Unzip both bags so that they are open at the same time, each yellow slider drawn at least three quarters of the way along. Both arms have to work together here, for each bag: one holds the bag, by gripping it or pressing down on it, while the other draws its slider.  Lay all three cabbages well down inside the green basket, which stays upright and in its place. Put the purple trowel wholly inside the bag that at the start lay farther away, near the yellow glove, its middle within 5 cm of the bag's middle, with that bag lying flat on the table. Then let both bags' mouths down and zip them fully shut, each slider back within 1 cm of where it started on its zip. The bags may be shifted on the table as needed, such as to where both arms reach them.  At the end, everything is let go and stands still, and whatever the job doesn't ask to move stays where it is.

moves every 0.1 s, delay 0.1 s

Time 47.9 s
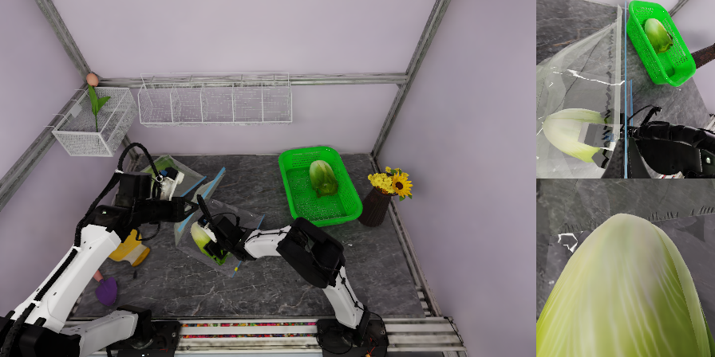C551 R447717354442571540556499583070 L443663355560562550580450466003

R503505498498499499460
R503505498499499499460
R503505498
R503505498
R499492500
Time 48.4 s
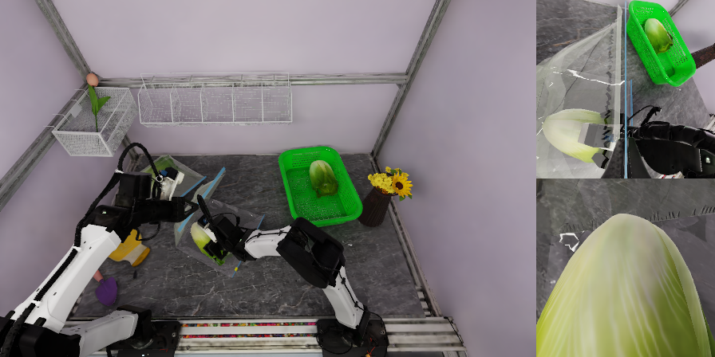C551 R446717354441571539555500583070 L443663355560562550580450466003

R496480502
R507466496
R520452491
R533442486
R540435484502500503490
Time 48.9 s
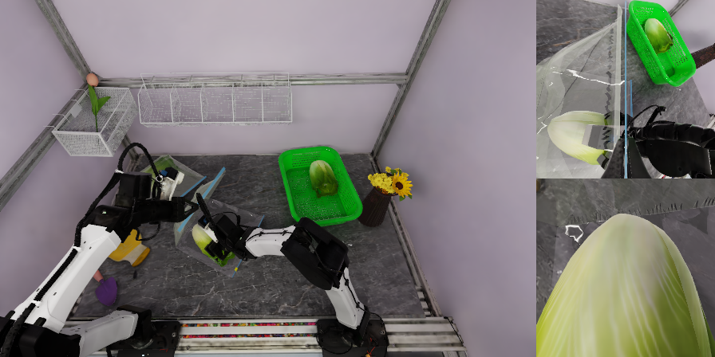C551 R451712350444575535554501584070 L443663355560562550580450466003

R543437486503501503490
R545445486503501502490
R547451484
R548453482
R533465488
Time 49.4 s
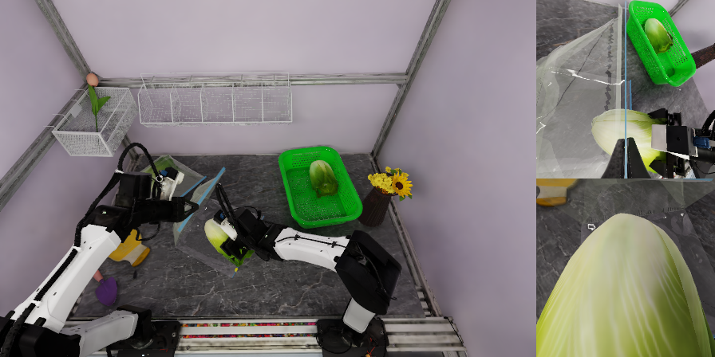C551 R468693343442573537554501584070 L443663355560562550580450466003

R518476494
R507489498
R505494499
R503492501
R502491502
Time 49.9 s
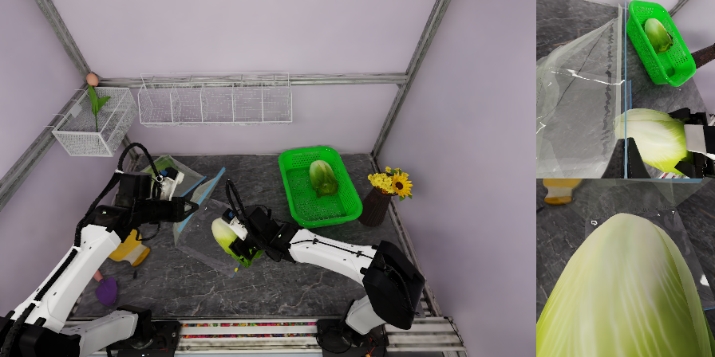C551 R473690341442573536554501584070 L443663355560562550580450466003

R502490502
R501490502502501502490
R501490503
R501493503
R500496502
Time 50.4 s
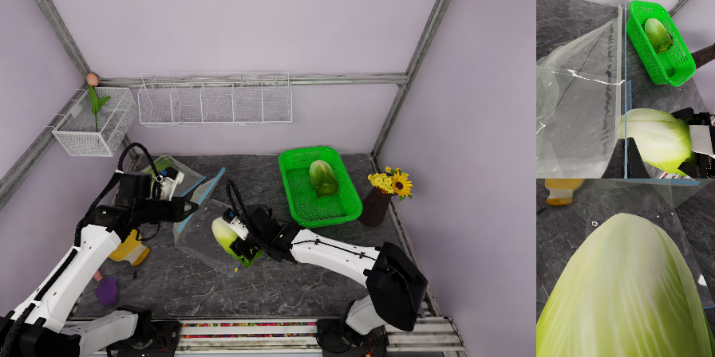C551 R473688341442572537554501584070 L443663355560562550580450466003

R500498501
R499498501
R499498500
R499498500
R499498500
R499498501
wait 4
R509493510500504501490
R519487520500508501490
R528482528500512502490
R521484522500509502490
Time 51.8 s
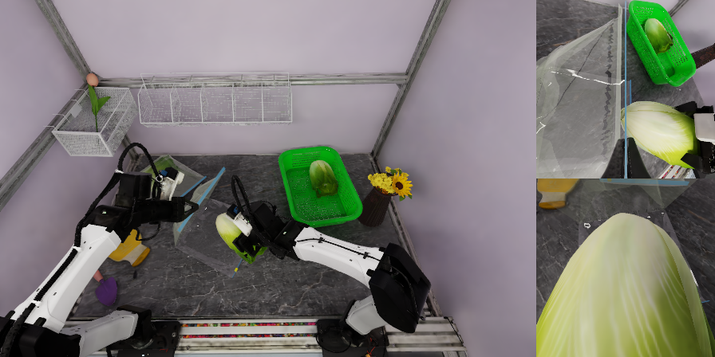C551 R477686345443572540558501581070 L443663355560562550580450466003

R520489522499509502490
R521495524498510501490
R526497530497512501490
R520497524498510501490
R518498524498510501490
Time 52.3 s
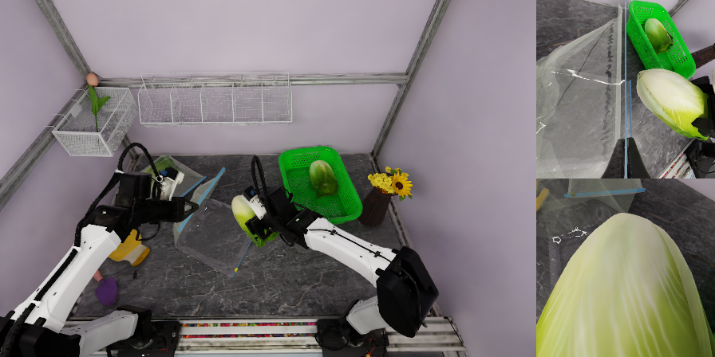C551 R489681358450570551572502569070 L443663355560562550580450466003

R518502526497510501490
R522503533497512501490
R517506528497509501490
R516509527496509501490 L504505498501500502498
R517509528496509501490 L508511497501500504498
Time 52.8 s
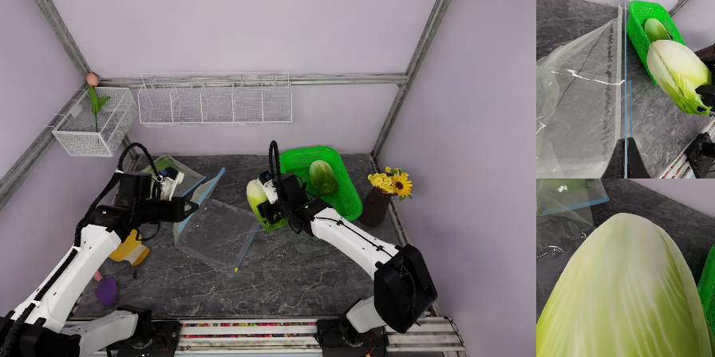C551 R496679368455569557580503560070 L443663355560562550580450466003

R519507535496511502490 L511516495502500505498
R516507528496509501490 L508513495502499504498
R515508527496509501490 L512512494503498505498
R517508528496510502490 L518512492505498506498
R521508534496512502490 L526515489505499507498
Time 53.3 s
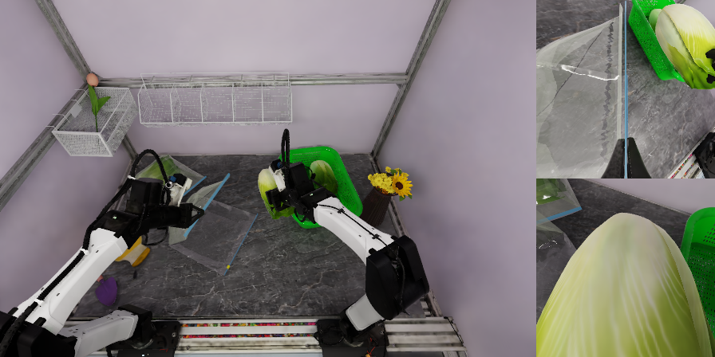C551 R504678379462569561587505548070 L448669353557565550582455465003

R517509527496510501490 L517511493504497505498
R517510527496510501490 L515512496505495506498
R518511529496510501490 L516515497506495506498
R523511535496512501490 L522521493506496508498
R520512528496510501490 L515516496505496506498
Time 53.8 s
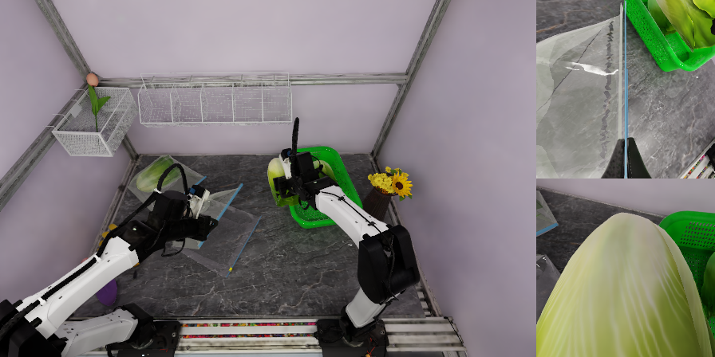C551 R513677392469569566594509534070 L459678347552569551585465460003

R520512527496511501490 L513518500505495506498
R520512529496511501490 L513522500506495506498
R523511536496513501490 L517530497506496508498
R520513528496511501490 L513523497505497506498
R521516527496508500490 L511522500505496506498
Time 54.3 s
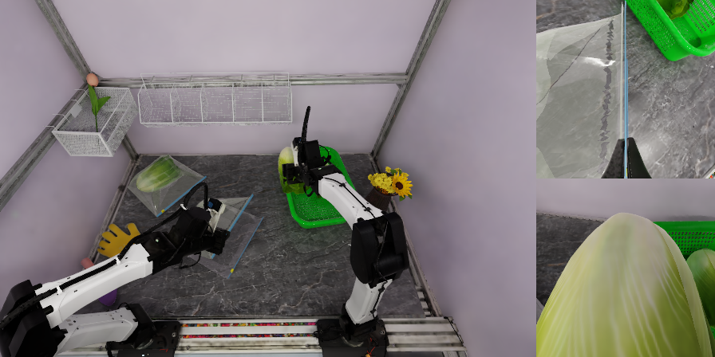C551 R520676403476569569597511522070 L466687343546571553587474459003

R521517528496505500490 L511522501507495506498
R524516536496504500490 L514530499507496507498
R519517528496503500490 L510525498505497506498
R513530520496500499490 L508523501506496506498
R507543514496498499490 L509523502507496505498
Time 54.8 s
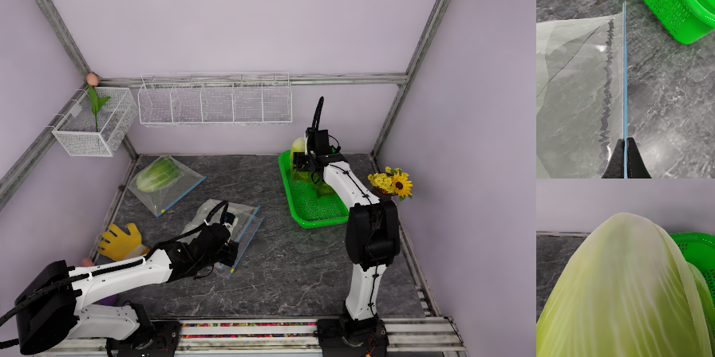C551 R532678416484569571599512511070 L471699341539573557590484459003

R505551516496497499490 L512530499507497506498
R502559513497497500490 L508533498506497507498
R503564508498497500490 L506529500506497506498
R499565503498497500490 L506526502506497505498
R496560504 L505524502506497505498
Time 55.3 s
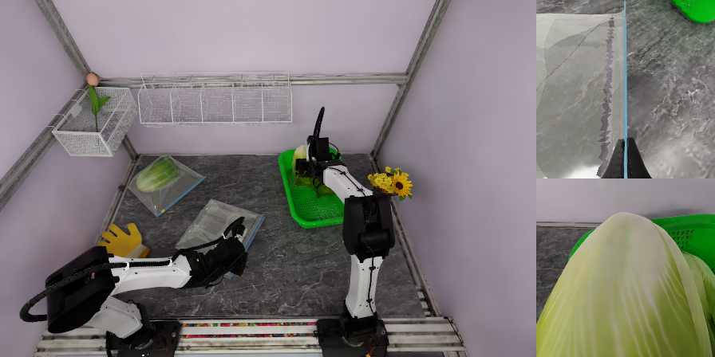C551 R534694418483572567599512512070 L475712340532574560591494458003

R496556505 L503524501506497505498
R496548505 L504514497505498503498
R497541504 L506506492504498502498
R497535503 L514501481503502501498
R497533502 L520501473502505501498
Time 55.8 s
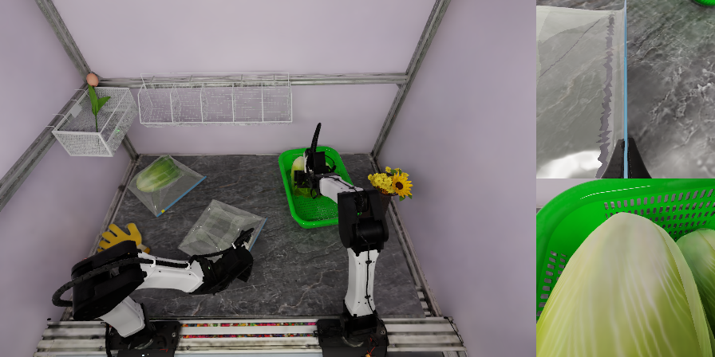C551 R533707419483572568599512512070 L479718337530572562590499457003

R498531500 L519501476501505501498
R498528498 L521500475501506501498
R498525497 L523498474502506501498
R498522497 L520499476502506502498
R498522497 L520500474501507502498
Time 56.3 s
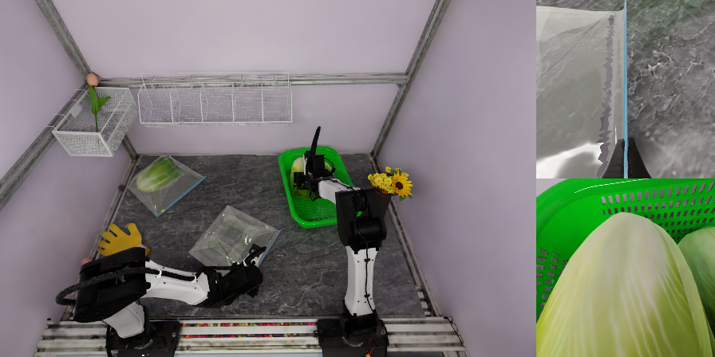C551 R533709420483570569598512513070 L489718325539571558584498446003

R499522496497498500490 L520500474501507503498
R499523496497498500490 L517500478501505503498
R499521495497499500523 L520500474502507503498
R500514496498499500523 L520501473502507503498
R500504499500500500520 L517502476502506503498
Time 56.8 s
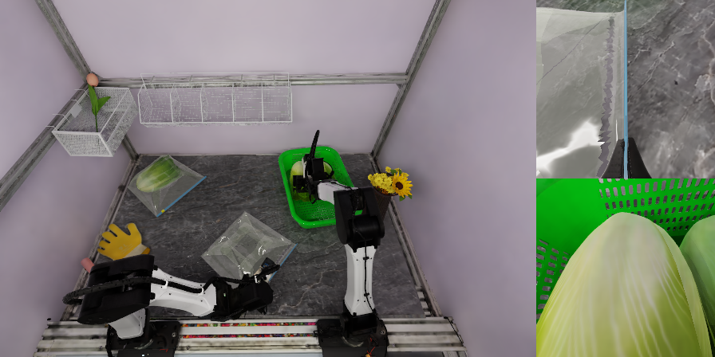C551 R533715419482571568598512514090 L498718314546571553577498437003

L518501476502506503498
R500502498 L517500478502506502498
R500502498 L516500479502505502498
R500502498 L513501482502505502498
R500502498 L506501491502502503498
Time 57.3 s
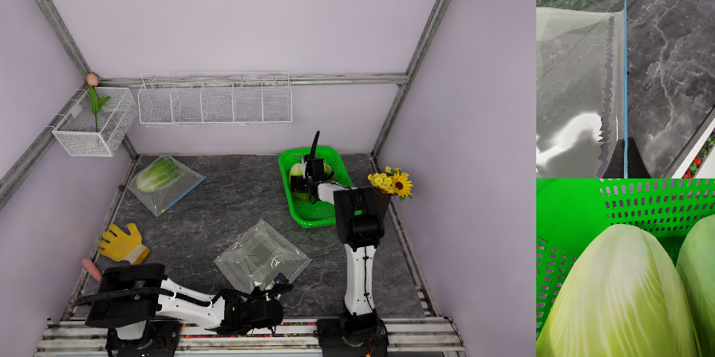C551 R533715420481571568598512514091 L506717305551571549571498429003

R500502498 L501502497502500503498
R500502498 L499501500502499503498
R500501498 L498502500502499503498
R501490501 L498501500502499503514
R501479504 L498501500502499503509
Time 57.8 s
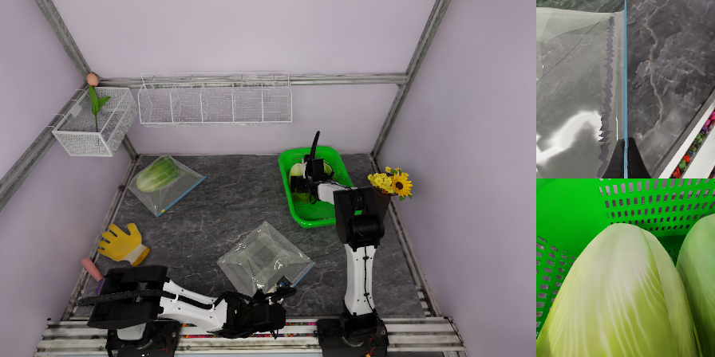C551 R533715419482571568598512514091 L507718303551571548570498428005

R502460503 L499482500501499502509
R502440504 L499462500
R503430490 L499444501501500500519
R505424476503500500500 L498431501501500498518
R506438470503500500500 L496450501501500500510
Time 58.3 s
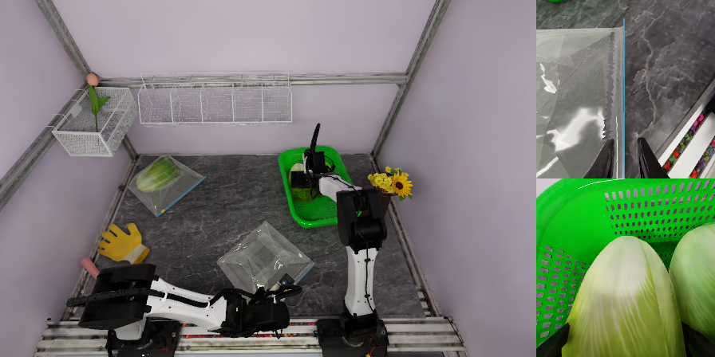C551 R533702418482572566598512514091 L509704303551571549570499428030

R505460471 L492477500
R504482476 L489499499500500505500
R503493480 L490504499500500504500
R503490483 L494501499
R502481487 L495499499
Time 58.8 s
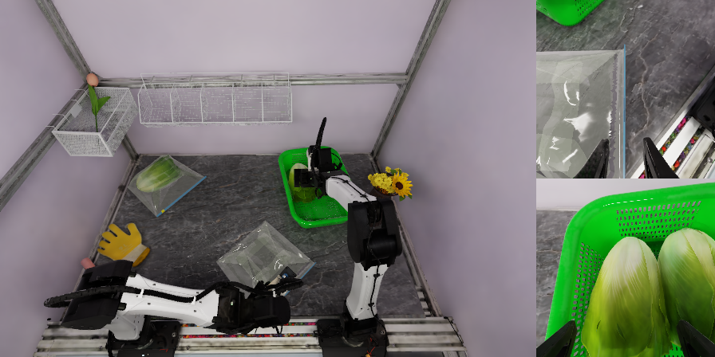C551 R535695410482573566598513513091 L508699304550571549570501429031

R502476489504500500500 L496499499
R502476490504500500500 L497499500
R502478490503500500500 L498498500
R502480493503500500500 L499497501
R501482495 L500497500
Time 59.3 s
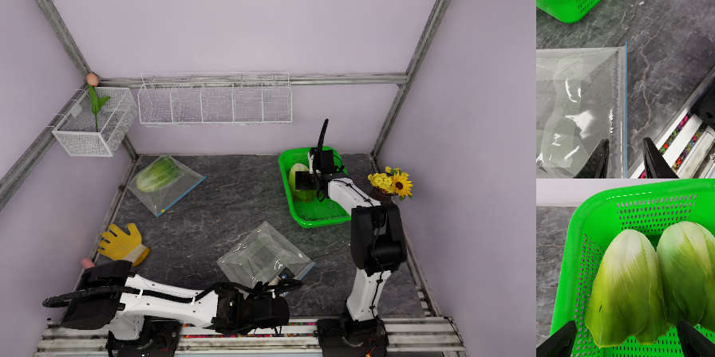C551 R535693406482573566598513513091 L507699303549572549570501429031

R501484496
R501485497
R501485497
R501484497
R501485498
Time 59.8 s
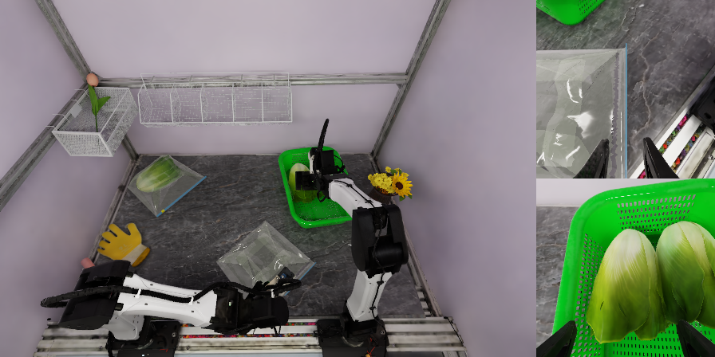C551 R535691405482573566598513514091 L507698303550571550570501429031

R501490499
R501497500
R500501501
hold
hold
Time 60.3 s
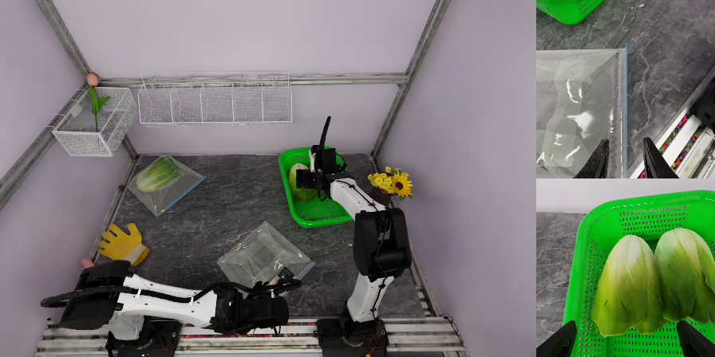C551 R535689404481572567598513514091 L507698303550571550570501429031

hold
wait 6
R497500499501495498500 L489500510
R493500496501491495500 L477500520
R491499493501487493500 L469498527
R492500493501489495500 L480494522
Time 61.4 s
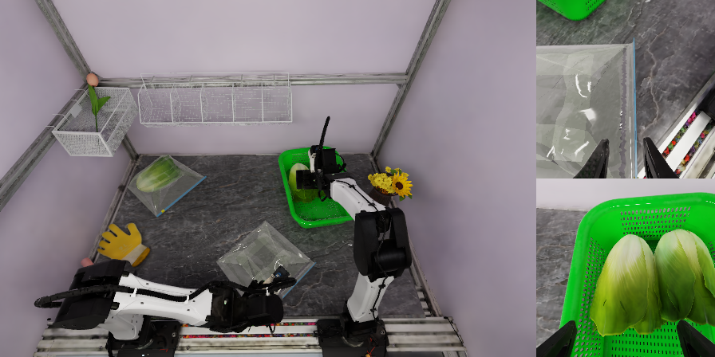C551 R535689404482572567598508518091 L500700308547572551572502431031

R489499490500487495500 L484494520499503499500
R486498489500485495500 L482496519499504499500
R484497486500483494500 L473499524498504500500
R486496488501486496500 L481498518499504500500
R486494488501485496500 L484496517499504499500
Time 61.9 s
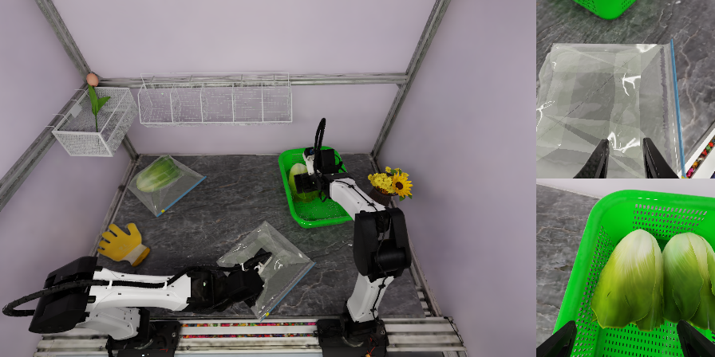C551 R534690402479574564595501531091 L490698317546572552574501433031

R486492487502484495500 L483497518498505500500
R484492485501482494500 L474499524498504500500
R486490487502486496500 L482498518499504500500
R486490487502486496491 L483499515499505500500
R486489487502485496491 L481499516498506500500
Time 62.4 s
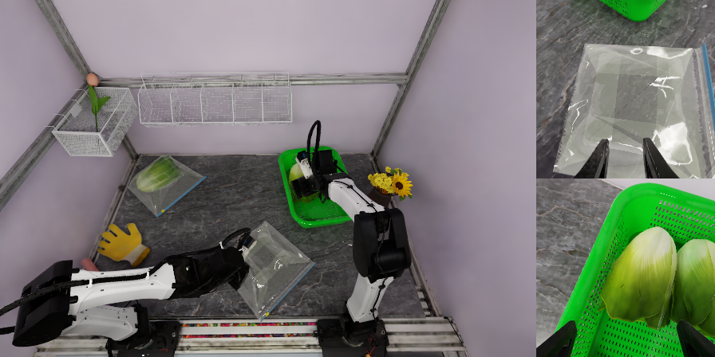C551 R531691399475576560589493545089 L480697327545572553576501434031

R485489486502483495495 L473499523498504500500
R486489488502486497500 L482498516499505500500
R486488488502485496494 L484499514498506500500
R485487488502484496494 L481501515498507501500
R484487487502482495500 L472501522497505501500
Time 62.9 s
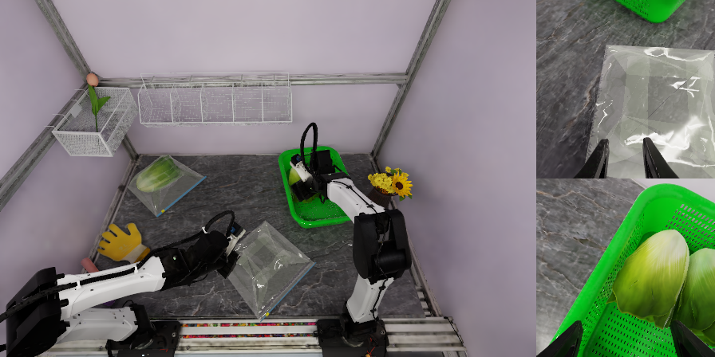C551 R528691396472578556579486560077 L470697337544573553577500436031

R486488488502486497500 L481500514498505501500
R486489487502486497494 L483500512498507500500
R486490486501485496494 L482500514498507500500
R485489485501483495500 L474499522498506500500
R487489487501486497500 L483498515499506500500
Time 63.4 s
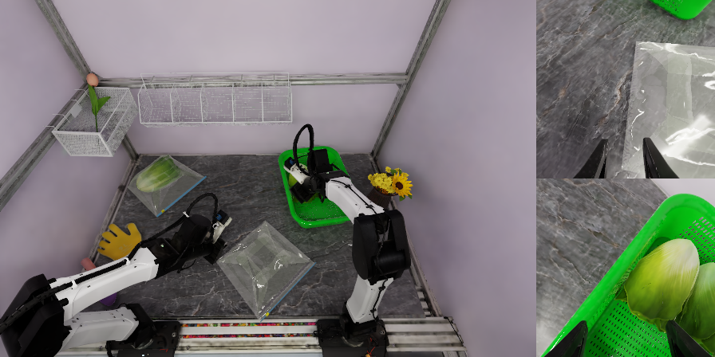C551 R525690394470580552569480570071 L459697345541575553579501438031

R487490486501485497494 L486496515499507499500
R487492485501485496494 L485495519499507499500
R485491484501483495500 L478494527499506498500
R486490487501486497500 L486493521500506498500
R487490486501486497493 L488493519500508498500
